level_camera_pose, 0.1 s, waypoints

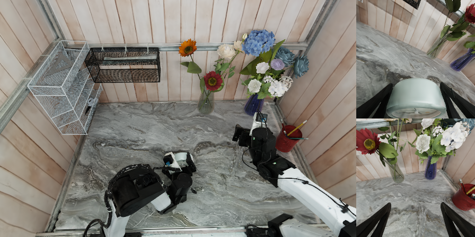R 290 654 489, 9 33 94, 99 8 -12, 94. L -3 799 431, 0 14 99, 90 -43 6, 92. Camera 883, -1 77 64, 100 1 0
R572664372509533594599508488094 L499700358500514599590457506092

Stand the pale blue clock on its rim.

L499700358500514599590457506081
